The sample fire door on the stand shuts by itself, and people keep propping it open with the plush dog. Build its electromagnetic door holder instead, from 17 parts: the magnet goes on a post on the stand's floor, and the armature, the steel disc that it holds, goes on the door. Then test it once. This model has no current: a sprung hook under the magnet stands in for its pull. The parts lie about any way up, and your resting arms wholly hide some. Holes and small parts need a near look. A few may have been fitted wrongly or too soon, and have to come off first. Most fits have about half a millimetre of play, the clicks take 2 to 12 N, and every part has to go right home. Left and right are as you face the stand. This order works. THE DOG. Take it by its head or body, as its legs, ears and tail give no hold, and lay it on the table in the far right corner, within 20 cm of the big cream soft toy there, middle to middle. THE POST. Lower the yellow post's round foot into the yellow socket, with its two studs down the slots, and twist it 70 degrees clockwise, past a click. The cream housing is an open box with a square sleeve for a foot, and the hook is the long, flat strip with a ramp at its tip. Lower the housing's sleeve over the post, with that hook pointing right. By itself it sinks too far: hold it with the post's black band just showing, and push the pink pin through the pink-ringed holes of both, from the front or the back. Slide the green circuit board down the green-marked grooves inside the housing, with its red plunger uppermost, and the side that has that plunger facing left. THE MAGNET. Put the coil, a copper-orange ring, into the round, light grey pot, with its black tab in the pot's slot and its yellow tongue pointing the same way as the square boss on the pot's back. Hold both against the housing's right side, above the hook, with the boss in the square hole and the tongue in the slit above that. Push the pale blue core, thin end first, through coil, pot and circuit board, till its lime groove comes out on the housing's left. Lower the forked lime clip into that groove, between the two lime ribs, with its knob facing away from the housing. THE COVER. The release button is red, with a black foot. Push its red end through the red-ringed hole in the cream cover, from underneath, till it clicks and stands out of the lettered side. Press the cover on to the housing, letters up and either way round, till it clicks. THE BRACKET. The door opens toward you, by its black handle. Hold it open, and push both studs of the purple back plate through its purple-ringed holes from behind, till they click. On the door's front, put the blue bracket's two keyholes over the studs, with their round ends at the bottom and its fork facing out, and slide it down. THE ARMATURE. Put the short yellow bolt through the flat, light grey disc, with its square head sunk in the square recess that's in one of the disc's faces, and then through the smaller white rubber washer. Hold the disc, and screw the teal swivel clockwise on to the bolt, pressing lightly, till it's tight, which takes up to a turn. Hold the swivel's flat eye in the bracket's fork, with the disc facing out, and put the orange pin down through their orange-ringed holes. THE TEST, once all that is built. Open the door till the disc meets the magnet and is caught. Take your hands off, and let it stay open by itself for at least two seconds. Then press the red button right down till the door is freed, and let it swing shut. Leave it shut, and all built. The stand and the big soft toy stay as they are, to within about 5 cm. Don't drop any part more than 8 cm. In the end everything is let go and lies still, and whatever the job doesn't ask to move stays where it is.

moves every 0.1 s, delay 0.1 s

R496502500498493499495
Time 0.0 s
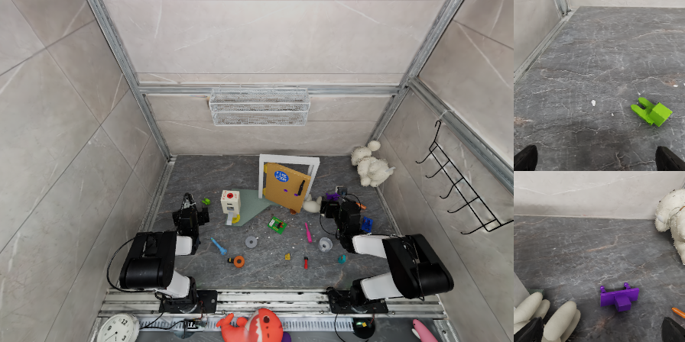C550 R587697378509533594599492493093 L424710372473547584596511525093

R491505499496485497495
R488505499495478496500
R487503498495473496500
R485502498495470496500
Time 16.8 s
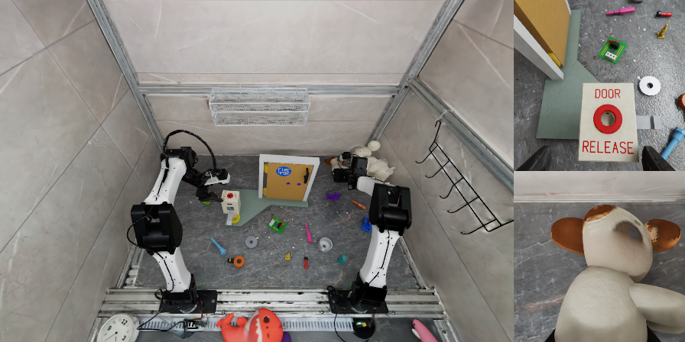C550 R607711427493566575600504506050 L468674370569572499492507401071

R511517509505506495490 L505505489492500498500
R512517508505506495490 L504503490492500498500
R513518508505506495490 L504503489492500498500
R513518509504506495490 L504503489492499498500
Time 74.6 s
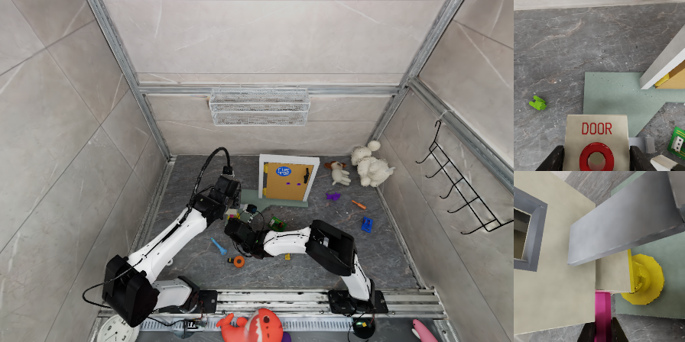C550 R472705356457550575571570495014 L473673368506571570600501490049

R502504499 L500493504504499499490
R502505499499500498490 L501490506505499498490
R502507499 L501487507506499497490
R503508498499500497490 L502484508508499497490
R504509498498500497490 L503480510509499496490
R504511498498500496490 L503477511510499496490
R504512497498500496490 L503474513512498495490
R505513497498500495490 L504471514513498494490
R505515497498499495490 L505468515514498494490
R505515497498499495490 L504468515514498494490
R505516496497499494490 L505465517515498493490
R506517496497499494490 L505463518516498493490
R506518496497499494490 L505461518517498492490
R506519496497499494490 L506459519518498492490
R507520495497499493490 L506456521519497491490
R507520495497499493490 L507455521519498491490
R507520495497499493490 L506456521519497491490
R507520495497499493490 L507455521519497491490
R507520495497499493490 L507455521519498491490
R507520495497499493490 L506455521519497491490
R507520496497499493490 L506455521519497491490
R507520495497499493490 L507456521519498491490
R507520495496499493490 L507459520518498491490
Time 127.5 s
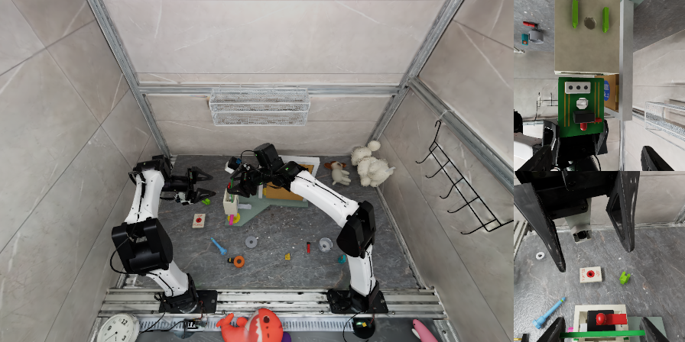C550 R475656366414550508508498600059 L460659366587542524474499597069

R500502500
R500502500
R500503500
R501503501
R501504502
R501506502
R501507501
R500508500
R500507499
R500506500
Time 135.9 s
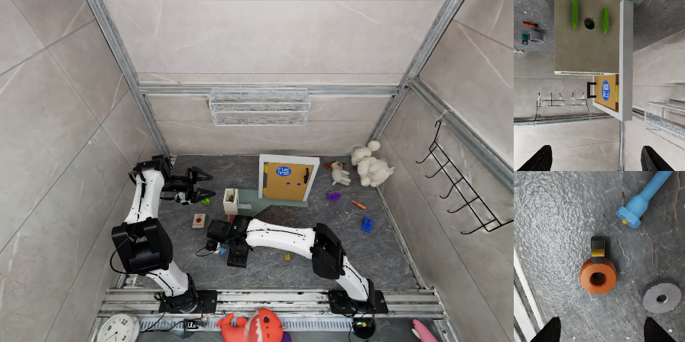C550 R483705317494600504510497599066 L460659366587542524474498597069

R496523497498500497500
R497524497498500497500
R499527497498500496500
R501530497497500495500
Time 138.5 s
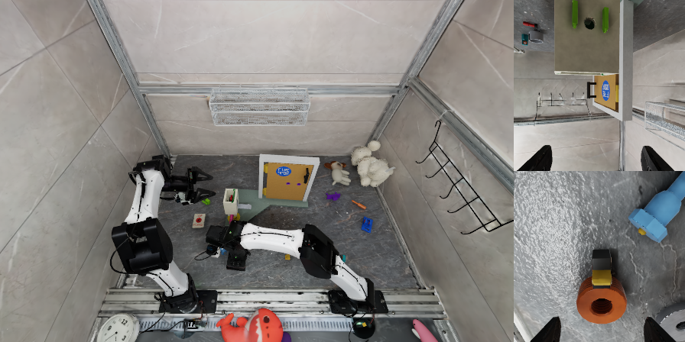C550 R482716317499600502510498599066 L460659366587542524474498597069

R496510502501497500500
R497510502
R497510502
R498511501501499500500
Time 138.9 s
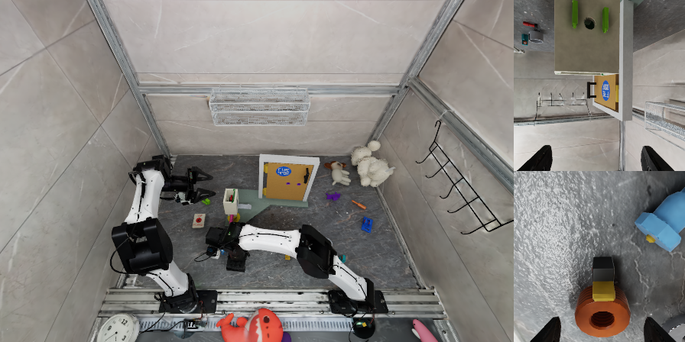C550 R482719317500600502510499600066 L460659366587542524474498597069

R498509502
R498509502
R499510501501500500500
R499509501
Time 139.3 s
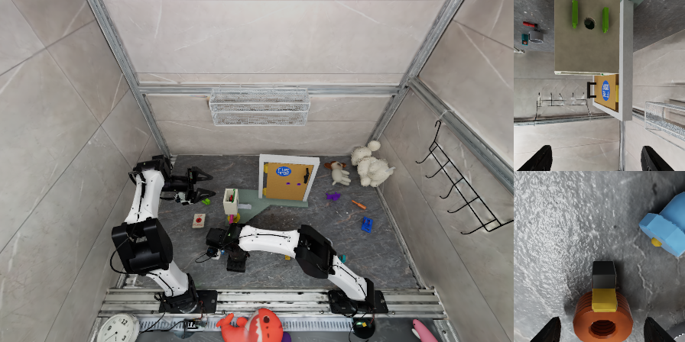C550 R482720317500600501510499600066 L460659366587542524474498597069

R498507502
R498505502
R498504502
R498504502
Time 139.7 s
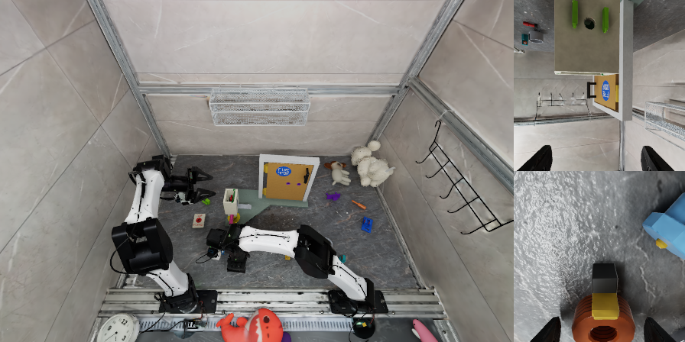C550 R482721317500600502510499600066 L460659366587542524474498597069

R498504502
R499504501
R499503501
hold
hold
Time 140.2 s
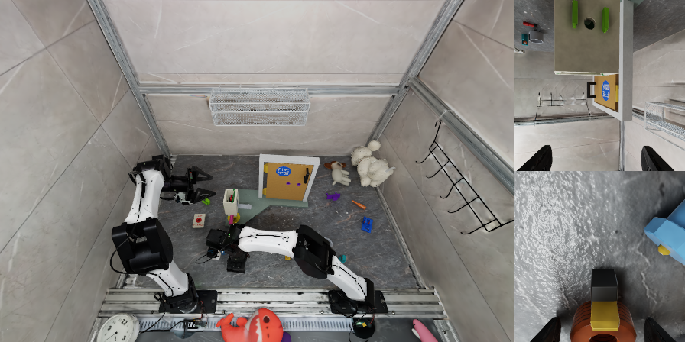C550 R482722317500600502510498600066 L460659366587542524474498597069

R500500501500500499460
R501500501500500499460
R500499501500500500460
R500499500500500500460
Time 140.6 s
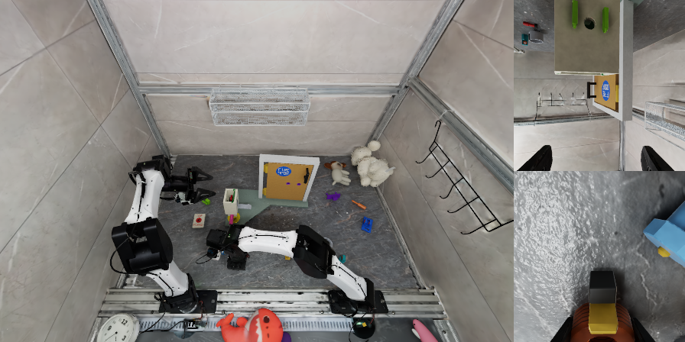C550 R482723317500600502509498600044 L460659366587542524474498597069

R500499500500500500460
R500499500500500500460
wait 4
R500487501
R500474501
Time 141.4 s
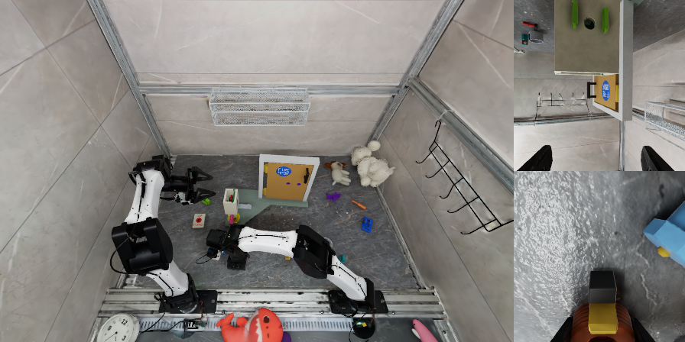C550 R482723317500600502509498600044 L460659366587542524474498597069

R497469504504502505490
R495468507506505509490
R501468509511506515490
R501458511515507522490
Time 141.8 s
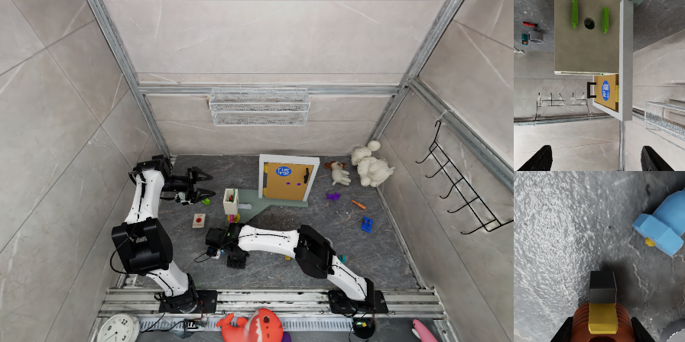C550 R483720317500600503511497599044 L460659366587542524474498597069

R503452512518507526490 L503504486502505502464
R498449514519506529490 L506508471504510505464
R493459513516505525490 L506508468503510505481
R495465513515505523490 L511507460505512506500
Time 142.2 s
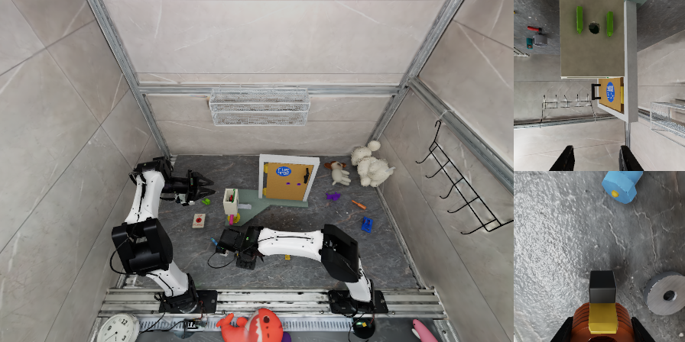C550 R490712318487598517517486597044 L461660363588543522478496597034

R498467512515505522490 L515506457507515507500
R502469510514505520490 L516507458507515506500
R503461511516505523490 L517508457508516507500
R503456512518506526490 L519511455509517507500
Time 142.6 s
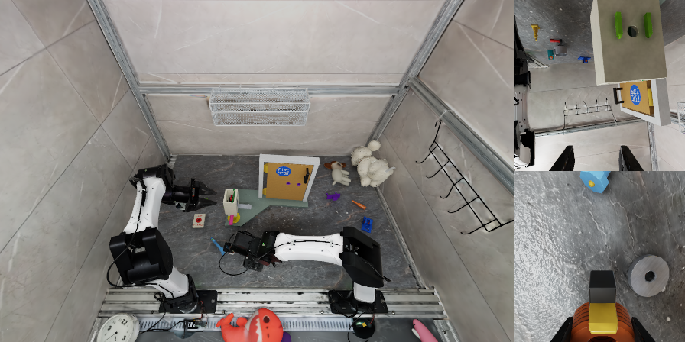C550 R494709319477593528522477595044 L464662353587546515490487599034

R501462511515505523490 L514509465506513506500
R501460512516506524490 L516509469509513507500
R502459513517506526490 L518511473511514508500
R510458512519506527490 L525514471511515509500
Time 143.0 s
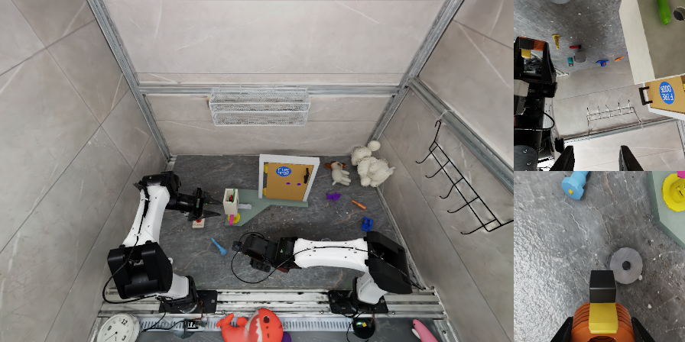C550 R500704320466585540528469591044 L469664342586550508504478597034

R511453513521505528490 L528513473512516509500
R509449514523505530490 L530513478512515509500
R509448514523506530490 L531514483512514509500
R512454512521506528490 L534514488513514509500
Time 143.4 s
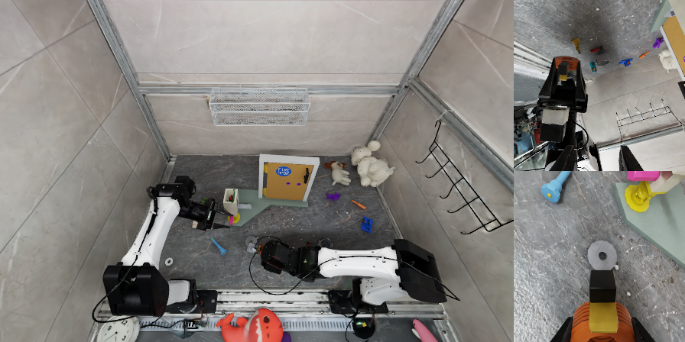C550 R508699321455572553536460584044 L479667332583556498525467591034

R513457511520506526490 L536513492514513509500
R511463510517505523490 L537512498513512508500
R507466508514504521490 L534511504512509506500
R503468508511504519490 L528510508510506505500
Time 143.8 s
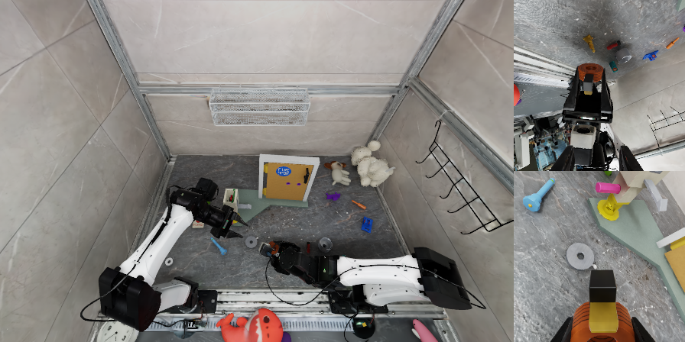C550 R515695322448557564544453577044 L491670326577562489544459580034

R498469506509503516490 L523511508507504503500
R496471505507502514490 L519512506504502503500
R495473505506502513490 L516511504503502501500
R495475504505502512490 L514510502503502501500
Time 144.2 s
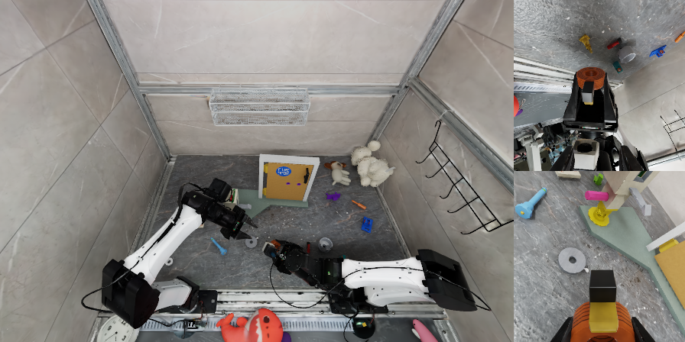C550 R516693323447551567547452574044 L498672325575565487551456574034

R496476504504502512490 L512509502
R496477504504501512490 L508507503
R496479503504501511490 L507507503502500501500
R496485503503501508490 L507508503501500500500
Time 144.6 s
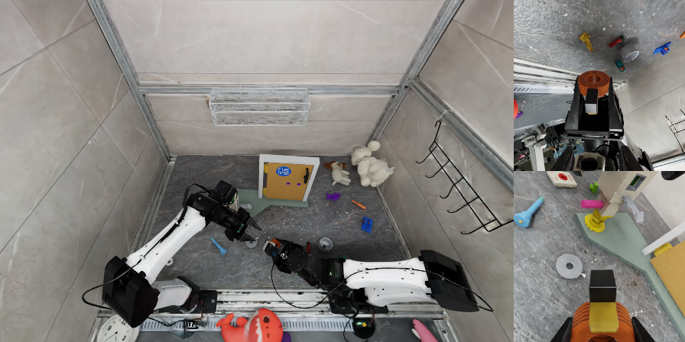C550 R516691323445547569550453573044 L501673324575565486552455572034

R496490503502501505490 L509508501
R497495501 L509509500501501500500
R499498500 L507506501
L505505503
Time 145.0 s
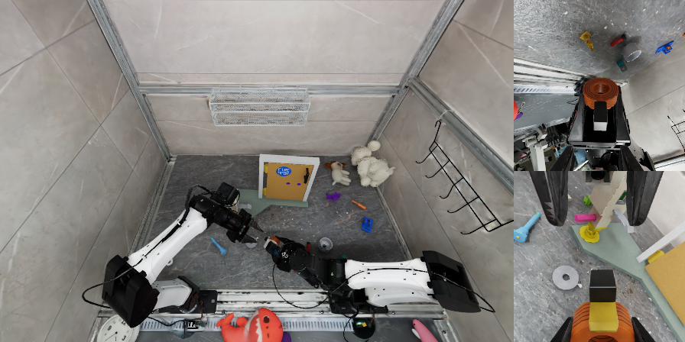C550 R515687324443542570553454571044 L503675323575565485553455572034

L504504504
L503504504
L503504504
L503504503
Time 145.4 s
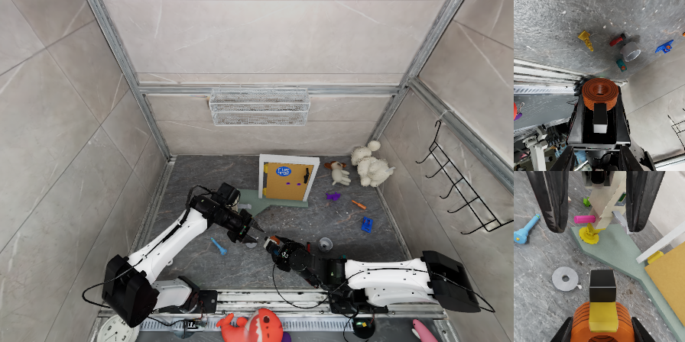C550 R515687324443541571554454571044 L503675323575564485553455572034

L502504503
L501503502
L501502502
hold
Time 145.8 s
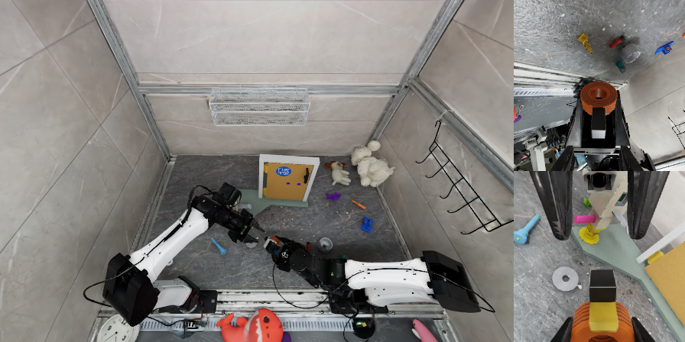C550 R515687324443541571554454571044 L504676324575565486553454571034

hold
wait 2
L502501500
L504502501500499499500
L506504501
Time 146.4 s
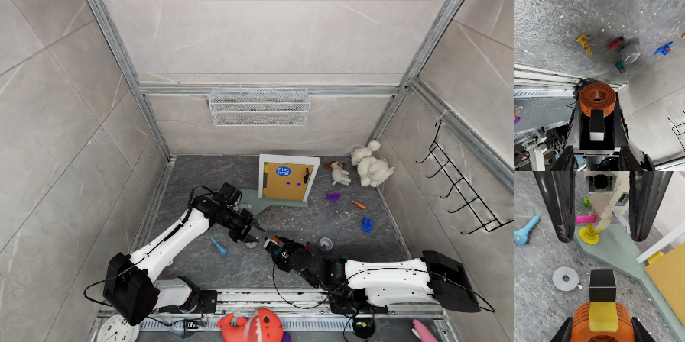C550 R515687324442541571554454571044 L504676324575565486553454571034

L507505500
L508504501
L509504501
L509504501
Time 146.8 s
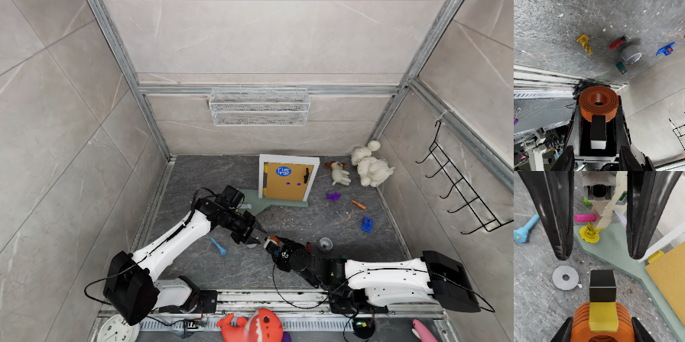C550 R515687324443542570553454571044 L506678324575565486553455572034

L509505501
L506503502
L505503502
L505503501
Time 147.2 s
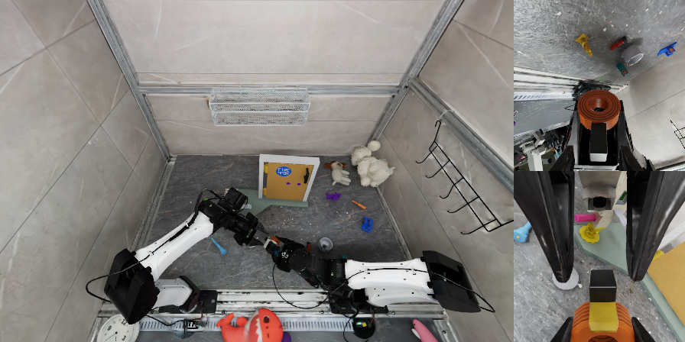C550 R515688324443542570553454571044 L508680323575565486553455572034

L505503500
L505502500
L505502501501500500500
L504501501
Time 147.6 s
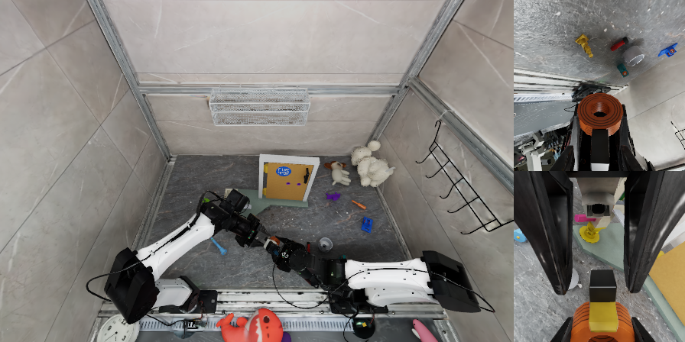C550 R515688324443542570553454571044 L509681323575565486553455572034

L502501501
hold
hold
L501498501
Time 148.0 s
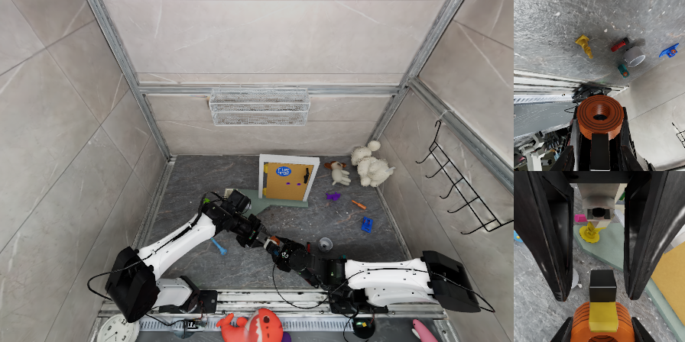C550 R515688324443542570553454571044 L510682323575565486553455572034

L501498501
L500498501
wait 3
L500499501500500499466
L500499501500500499466
L501499500500501500486
L501499499500501500488
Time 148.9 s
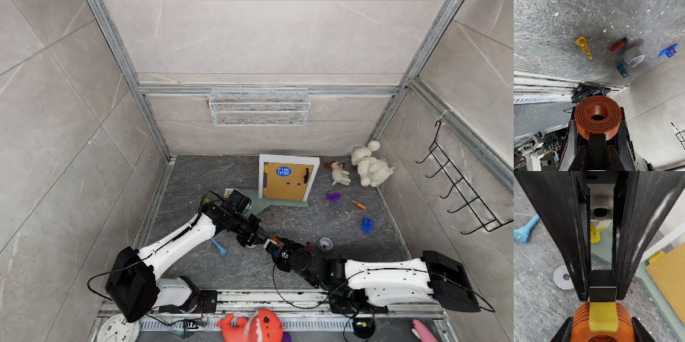C550 R515688324443542570553454571044 L510682323575565486553455572013

L501499499500501500488
L500499500500500500488
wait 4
R500500501500500500514
R500500501500500500510
R500500501500500500509
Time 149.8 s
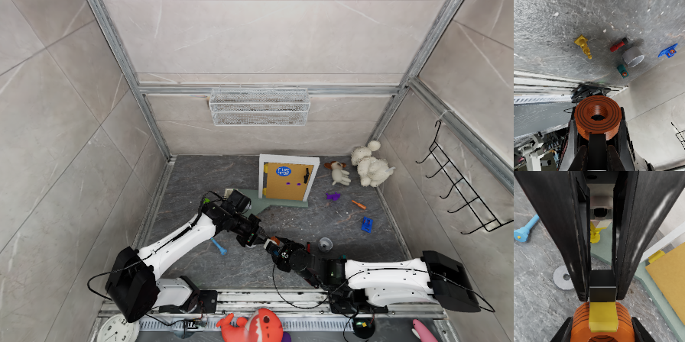C550 R515688324443542570553454571049 L510682323575565486553455572013

hold
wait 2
R507502496498501498500
R515505492497503496500
R521501486497503496500
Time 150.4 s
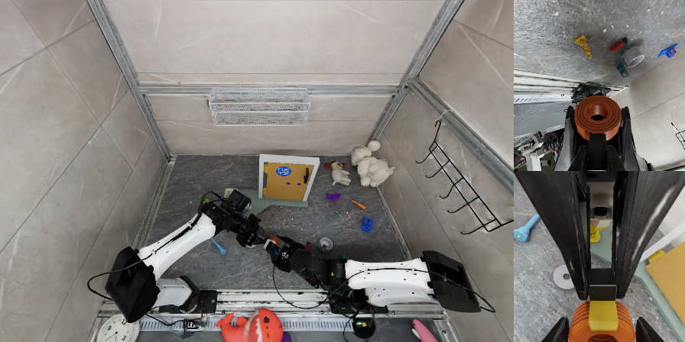C550 R516688324443543570553454571054 L510682323575565486553455572013

R523497482498503497500
R522496483498502496500
R520497486498503496500
R528495498496506494500
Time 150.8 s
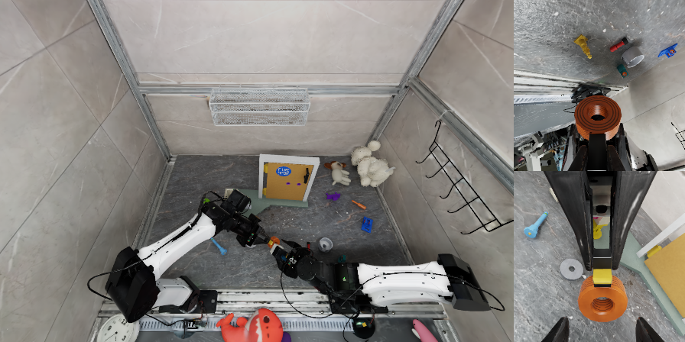C550 R520684318442543569553456572054 L510682323575565486553455572013

R535489508494510493500
R528487510495509495500
R529482511494509496500 L503501504505500501490
R533485510493509495500 L507502507510500503490
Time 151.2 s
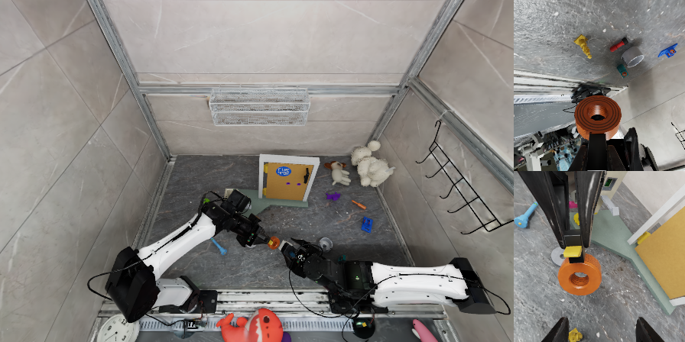C550 R528681319448548571557457571054 L510682323575565486553455572013

R537483510492509495500 L509503510514499504490
R537477510491509497500 L514502512517500504490
R536478509491508497500 L516501513520500504490
R535479509491508496500 L518500513520501504490
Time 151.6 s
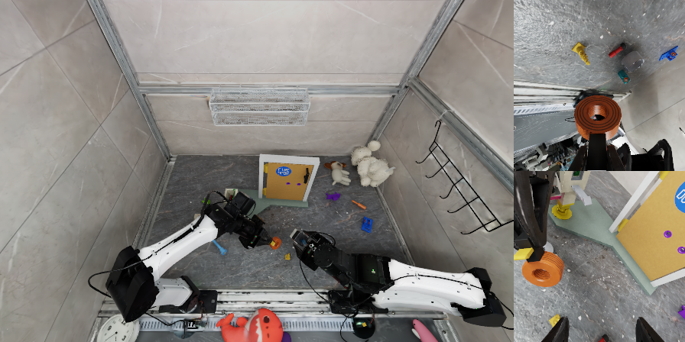C550 R538673323456552574564460566054 L513683323571570491556450566014

R535479508491507496500 L518500514521501504490
R534478508492506495500 L519501515522501505490
R533478507492505495500 L518501515522501505490
R531478509493505496500 L518500515522501504490
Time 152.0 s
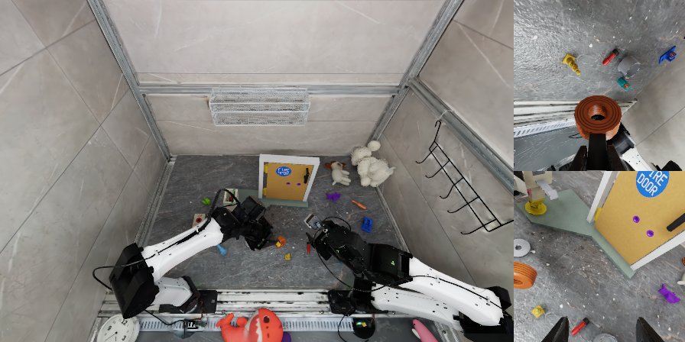C550 R549665328466556575572465560054 L518684323567574500562444554014

R530478511494506496500 L517500515522500504490
R529477513495507497500 L517500515522500504490
R519483507496503498500 L514498514517499502490
R517485507496503498500 L516497515518500502490
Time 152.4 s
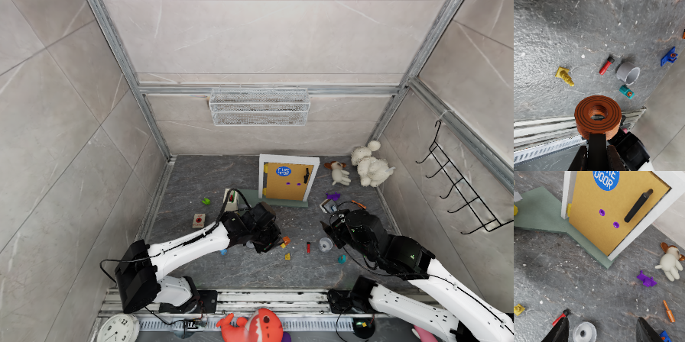C550 R560656334475558578580467551054 L522686323562578510568440542014

R516486507497504498500 L518497514519500503490
R518483509497505499500 L519498513520500503490
R510487505 L520501509519501503490
R503494501 L517503509518500503490
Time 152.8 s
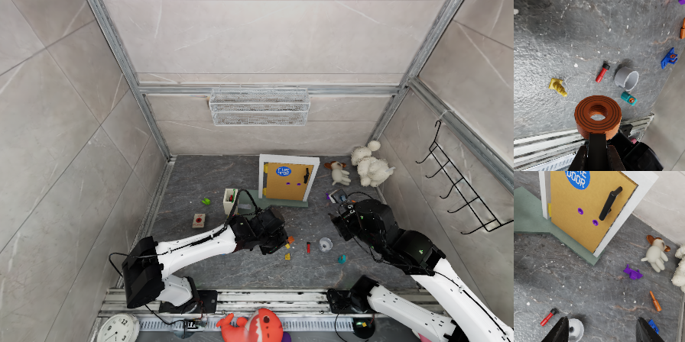C550 R567651337482559579584467544054 L526687323559579518573439532014

R497499498498497498500 L517503509517500503490
R497499498498497499500 L513499510513499501490
R497499498498497499500 L512497511512499500490
R497498499 L511496510511499499490
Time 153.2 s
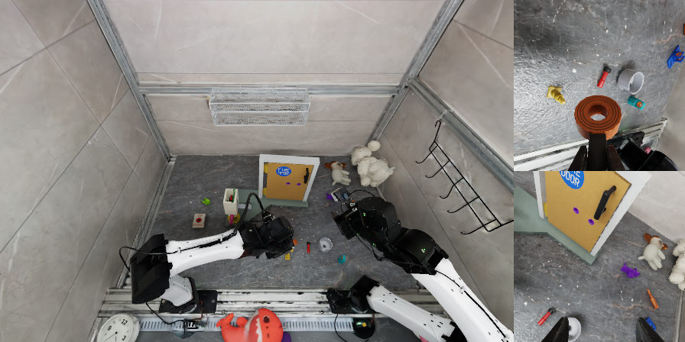C550 R568651337482560578584467544054 L530690322555580524577440523014

R498498499 L512497509511499500490
R498498499 L512499507511499500490
L512499507511499500490
L511499508511499500490
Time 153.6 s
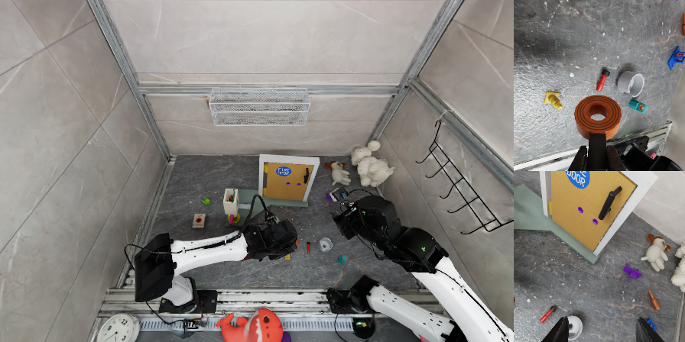C550 R567650337481561577582467547054 L532692322553580528579441519014

L509497509509499499490
L507496510508498499490
L506494510507498498490
L506493509506498497490
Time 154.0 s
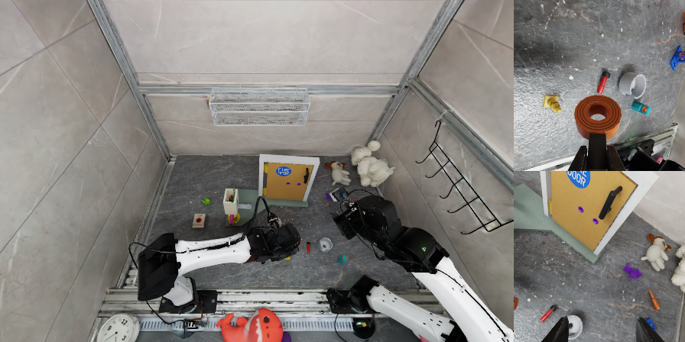C550 R567650337481561577582467547054 L533693322552580531580442516014

L506494508505498497490
L505494508505498497490
L505495507504499498490
L503497505503499499490
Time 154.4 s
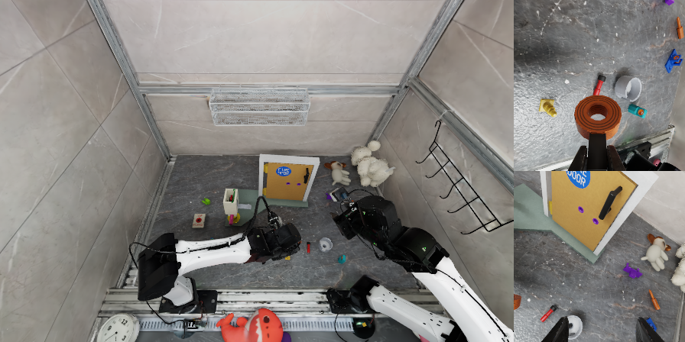C550 R567650337481561577582467547054 L534692323553578534579440515014

L502499503
hold
hold
L507502500507502503490
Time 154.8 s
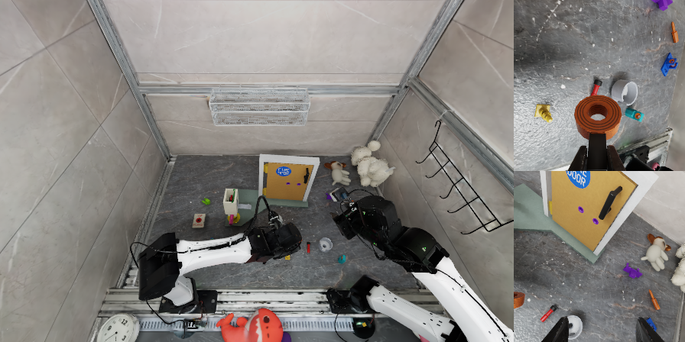C550 R567650337481561577582467547054 L534691325553577536578440514014

R501500501 L515504501514503505490
L521505502521503508490
L521504506525503508490
L520500510527502508490
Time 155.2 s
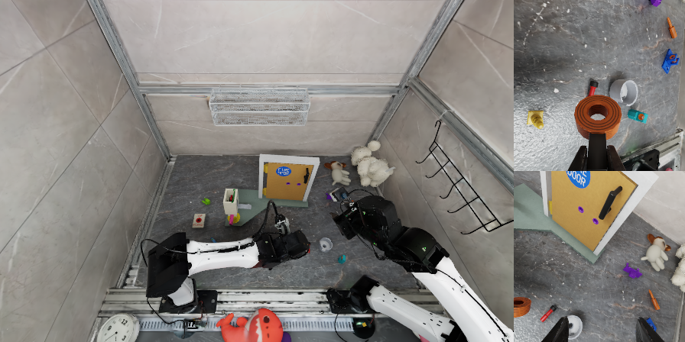C550 R567650337481561577582467547054 L539693323550575543582443503014

L519497513529501508490
L521496513529501508490
L521497511528502508490
L521498509527502508490
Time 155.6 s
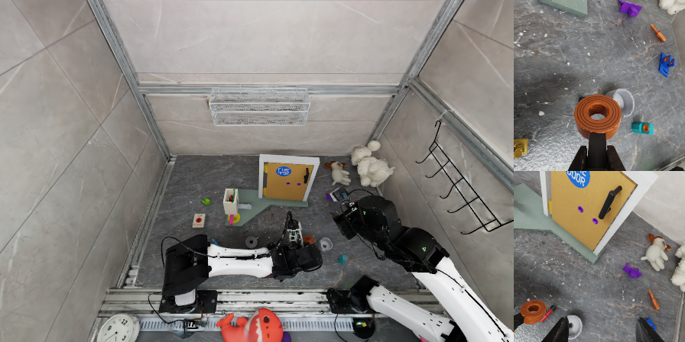C550 R567650337481561577582467547054 L547695324547566559586452484014

L520498508527502509490
L521497507527501508490
L521497507527502508490
L521497507527501508490
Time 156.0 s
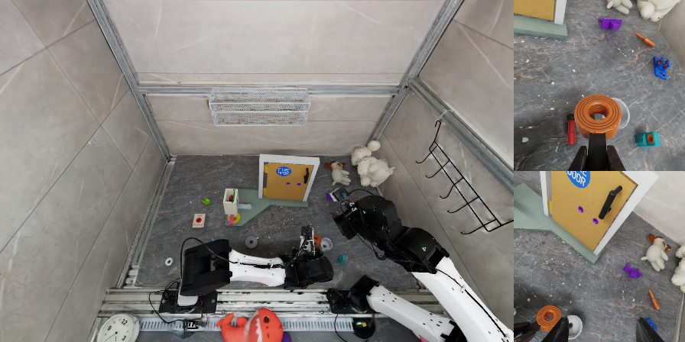C550 R567650337481561577582467547054 L555697324546553571589466469014

L521497507526501508490
L521496506526501508490
L520496504526502508490
L518499503523502507490
